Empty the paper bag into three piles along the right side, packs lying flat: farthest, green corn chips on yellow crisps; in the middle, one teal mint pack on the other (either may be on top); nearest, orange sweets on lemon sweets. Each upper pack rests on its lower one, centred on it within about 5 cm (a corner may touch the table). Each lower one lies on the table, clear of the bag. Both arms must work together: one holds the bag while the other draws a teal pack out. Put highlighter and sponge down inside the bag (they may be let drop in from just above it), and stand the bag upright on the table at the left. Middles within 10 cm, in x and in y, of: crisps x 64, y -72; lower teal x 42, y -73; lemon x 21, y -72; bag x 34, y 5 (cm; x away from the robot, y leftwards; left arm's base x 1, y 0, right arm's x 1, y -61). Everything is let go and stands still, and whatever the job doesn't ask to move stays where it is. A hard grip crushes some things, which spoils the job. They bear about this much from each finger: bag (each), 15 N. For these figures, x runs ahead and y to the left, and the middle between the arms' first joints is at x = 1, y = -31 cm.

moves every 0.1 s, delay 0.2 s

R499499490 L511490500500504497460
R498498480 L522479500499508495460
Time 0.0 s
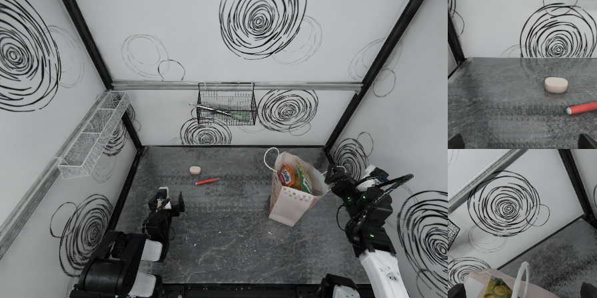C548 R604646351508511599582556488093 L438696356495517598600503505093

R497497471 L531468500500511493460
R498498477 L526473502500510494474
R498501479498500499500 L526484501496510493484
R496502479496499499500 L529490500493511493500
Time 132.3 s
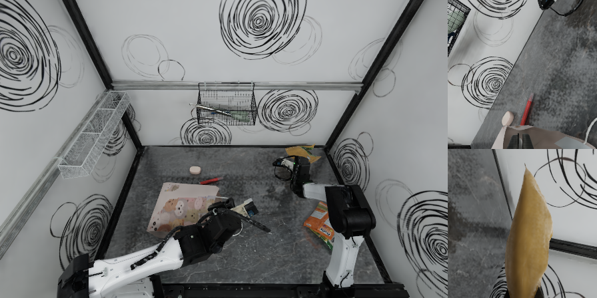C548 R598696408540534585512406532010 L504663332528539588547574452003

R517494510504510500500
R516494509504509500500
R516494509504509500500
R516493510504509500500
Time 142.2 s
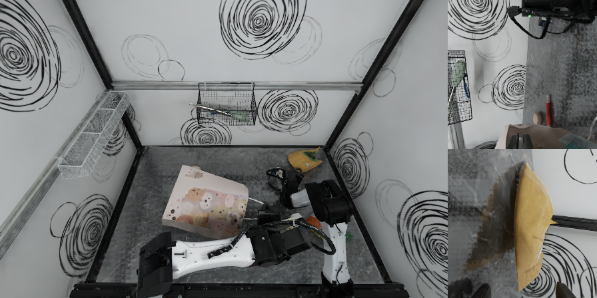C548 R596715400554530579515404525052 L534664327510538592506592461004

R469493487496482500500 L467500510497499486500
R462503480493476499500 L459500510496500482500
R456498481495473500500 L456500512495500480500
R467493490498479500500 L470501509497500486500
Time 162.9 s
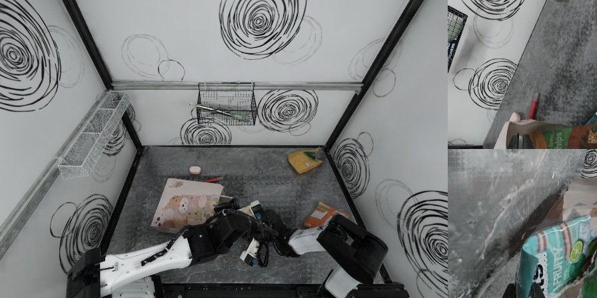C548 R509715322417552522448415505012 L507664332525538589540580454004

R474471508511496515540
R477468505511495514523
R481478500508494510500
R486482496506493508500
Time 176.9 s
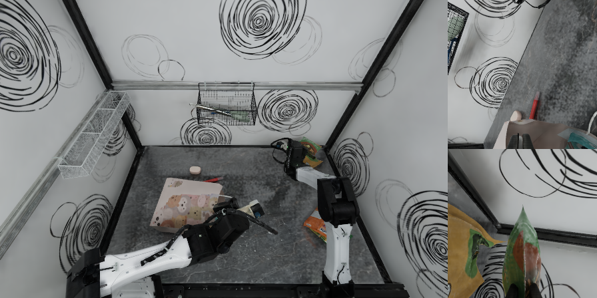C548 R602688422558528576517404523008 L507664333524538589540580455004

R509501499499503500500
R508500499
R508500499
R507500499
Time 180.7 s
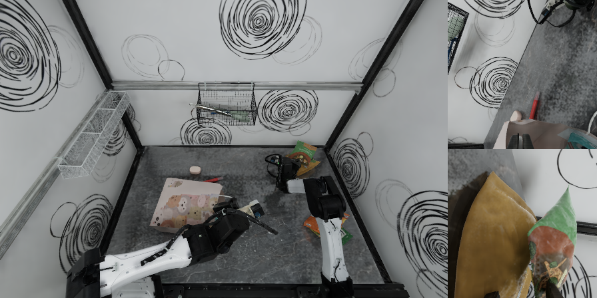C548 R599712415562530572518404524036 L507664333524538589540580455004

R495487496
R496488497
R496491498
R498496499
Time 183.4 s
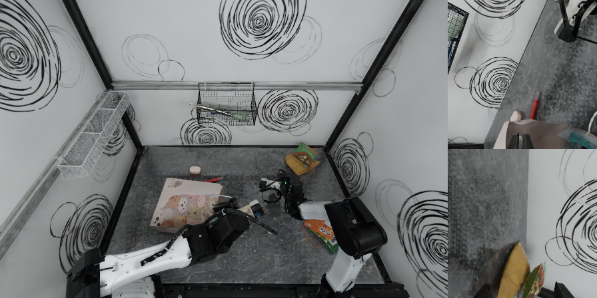C548 R565700387494540591496409540049 L507664333524538589540580455004

R466493477504476500500
R473495481503480500500
R471494478504478500500
R468493476504477500500
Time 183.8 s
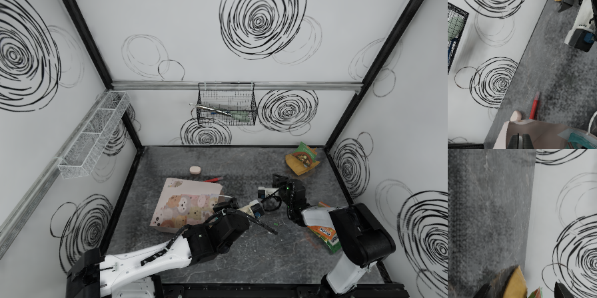C548 R556700379475541588489409539049 L507664333524538589540580455004

R473495478504480500500
R470495475504478500500
R469496472505477500500
R473496474504480500500
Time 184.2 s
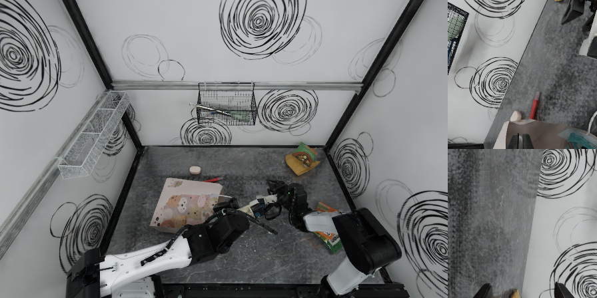C548 R549700372458540581483408536049 L507664333524538589540580455004

R472496471505479500500
R471496469505477500500
R475497472505480500500
R473498469505478500500
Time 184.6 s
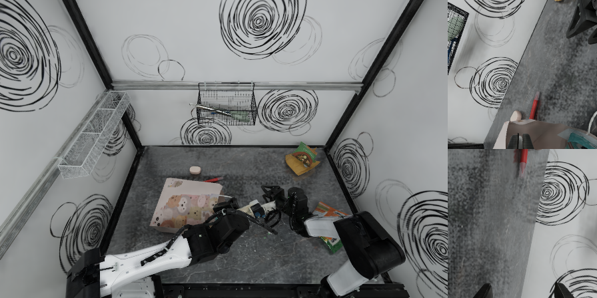C548 R541700363443539572477408532049 L507664333524538589540580455004

R473498466506477501500
R476499469506479501500
R476499465506478501500
R475498463506478502500
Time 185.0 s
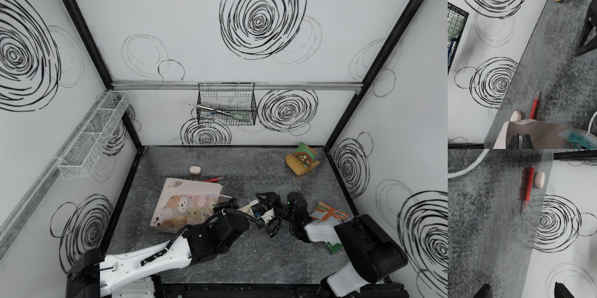C548 R534701353430538560472407526049 L507664333524538589540580455004

R477498467506480502500
R478498465506479502500
R480498466507480502500
R482500466506480502500
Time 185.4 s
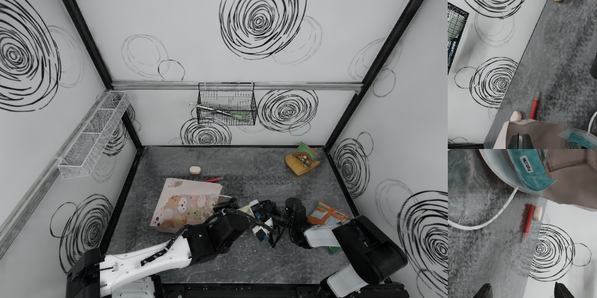C548 R528702342419536546470407519049 L507664333524538589540580455004

R487499475505485501500
R490499480505487502500
R491500481504488501500
R491501480504489501500
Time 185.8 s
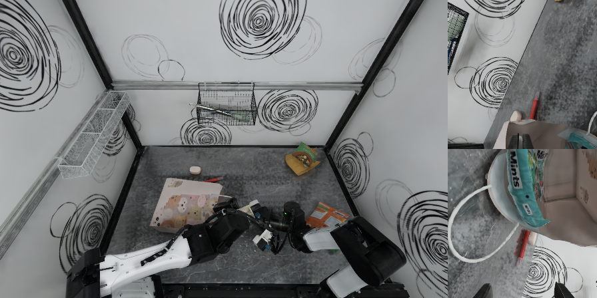C548 R523702333412533533469405510049 L507664333524538589540580455004

R492502482503490501500
R493502485503491501500
R494501487503492501500
R494502488503492501500
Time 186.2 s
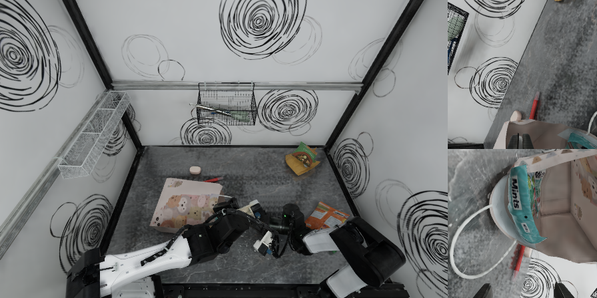C548 R521702328409531527469405506050 L507664333524538589540580455004

R495504487502493500500
R495504488502493500500
R497505490501494500500
R498504494501496500500
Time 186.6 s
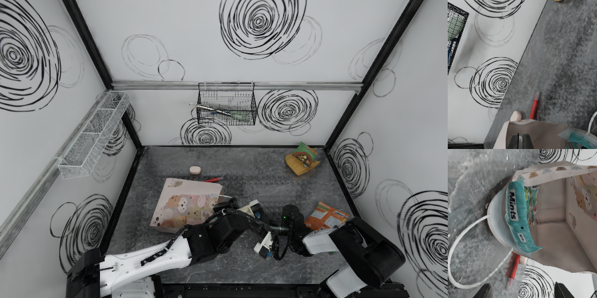C548 R520701325407530523470405503050 L507664333524538589540580455004

R499504496501497500500
R499505497501497499500
R499505497
R499505497
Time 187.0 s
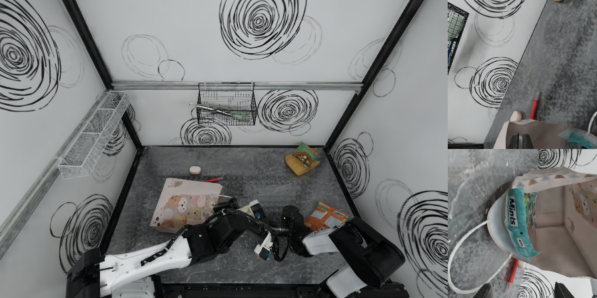C548 R520701324407529521471404502050 L507664333524538589540580455004

R499505498
R499505498
R499504499
hold
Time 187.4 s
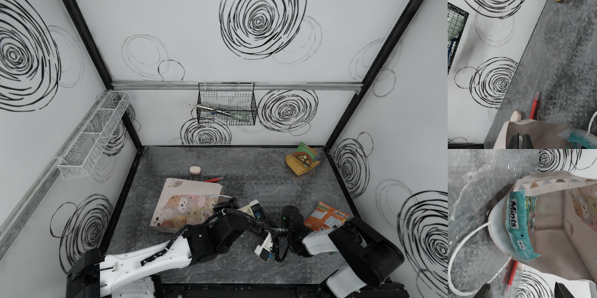C548 R520702324406529520470405500050 L507664333524538589540580455004

hold
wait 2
R486505504503501500500
R473511507507502501500
R475509508507503501500
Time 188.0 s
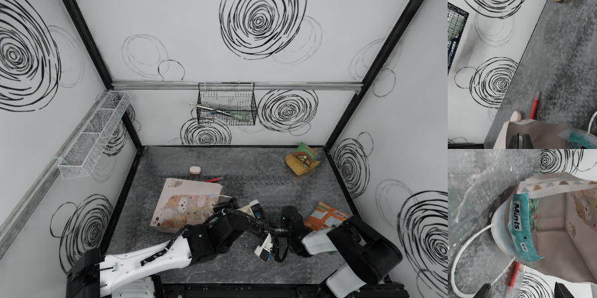C548 R519703323406530518469405500050 L507664333524538589540580455004

R474504515511506502500
R470497520515507504500
R475496520512507504500
R475497517510507503500
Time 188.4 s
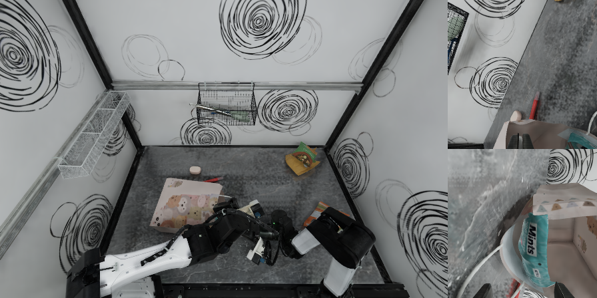C548 R511710322407532517467406496050 L507664333524538589540580455004

R476495518509507503500
R480495517507506503500
R480497514505505503500
R484497513503505502500
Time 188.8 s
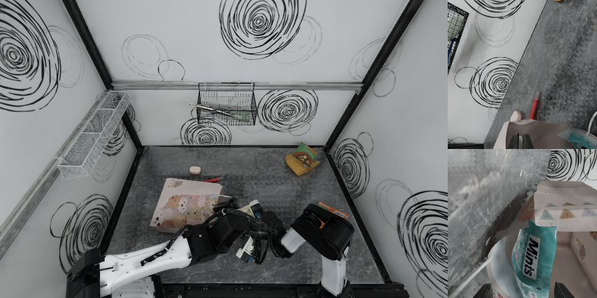C548 R501711324407529521468406489050 L507664333524538589540580455004

R482496512502505502500
R488496510501505502500
R491498509500505501500
R492500509499504501500
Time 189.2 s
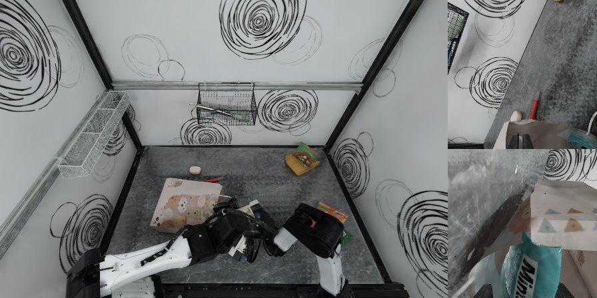C548 R495711326406527522469406485050 L507664333524538589540580455004

R490499509499504501500
R490498508500504501500
R490497507500503501500
R491496507500503502500
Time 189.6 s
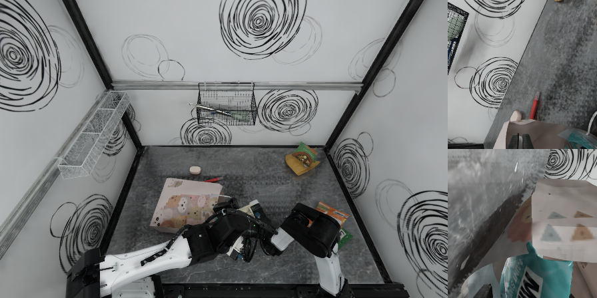C548 R493712327407528523468406486050 L507664333524538589540580455004

R494496507500503502495
R496495506500503502495
R497494506500503502494
R497493505500503502494
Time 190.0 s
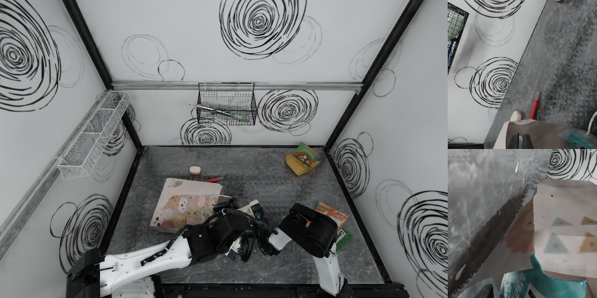C548 R491713327407529524468406486047 L507664333524538589540580455004

R496493506501503503494
R496492505501502503494
R496491505501502503494
R496491505502502503494
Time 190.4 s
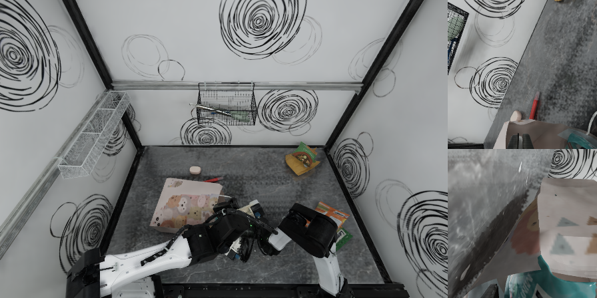C548 R491714328408530524467407488039 L507664333524538589540580455004

R497492505502501503494
R498494503502501502494
R500497502501500501495
R500499501501500501495
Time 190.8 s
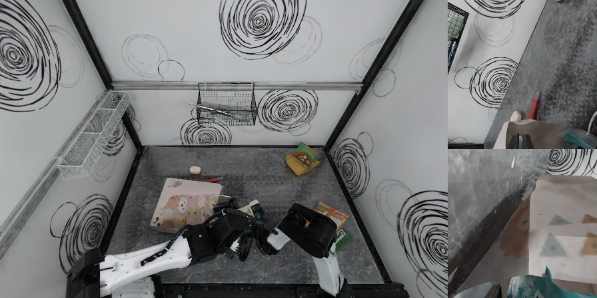C548 R490712329407528525468406488035 L507664333524538589540580455004

R500499501501500501507
hold
hold
R500501500
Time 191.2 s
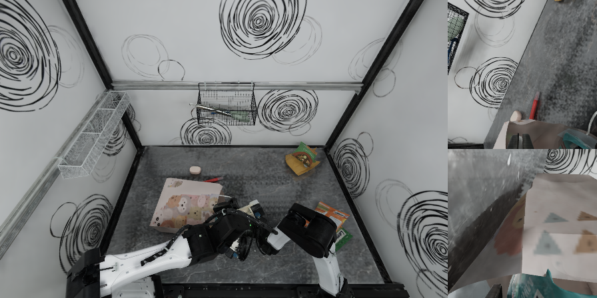C548 R489711329407527526469406487034 L507664333524538589540580455004

hold
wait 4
R504494503495502502500
R508488505490504504500
R515481505486505506500
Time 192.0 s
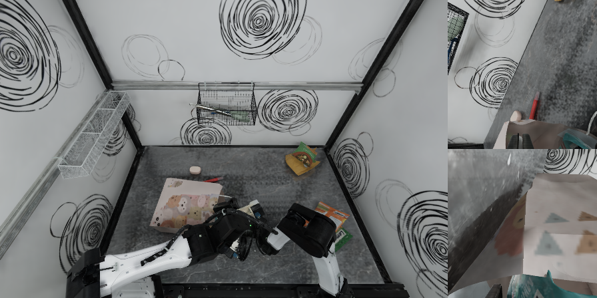C548 R489712329407527526469406487034 L507664333524538589540580455004

R523475506484506507500
R536476504487507506500
R544482503490507503500
R544490501492506500500
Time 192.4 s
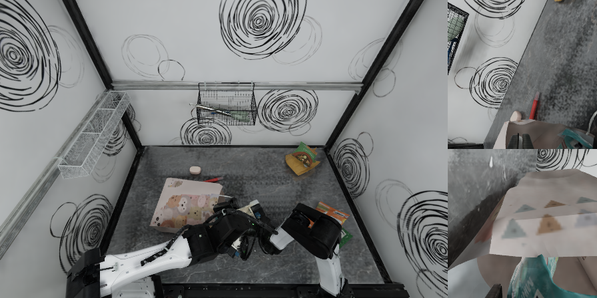C548 R492707329406524525475403498034 L507664333524538589540580455004

R544494499494505499500
R546496498495505498500
R547500497496505497500 L498499500
R548501496496504496500
